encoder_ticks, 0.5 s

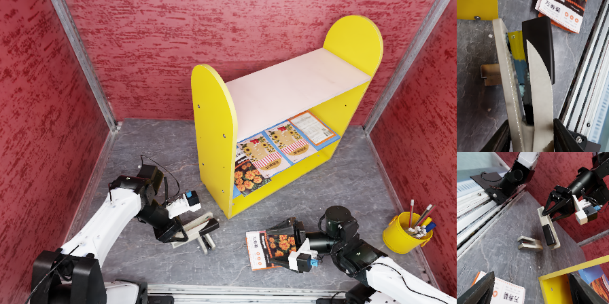R joints 31 49 14 11 -57 -65, 134 -67 155, 1 97 -24, 70 16 69, 75. L joints -8 73 52 -68 32 52, 182 189 119, -7 -53 -85, -86 -40 32, 39. Camera -133 64 871, 64 -1 -77, 1 -100 2
2398,2603,2210,2170,1399,1303,75,1958,2884,2639,1273,2416,2643,39

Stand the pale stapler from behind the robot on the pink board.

2415,2648,2227,2190,1366,1124,79,1776,2920,2634,1322,2552,2637,0
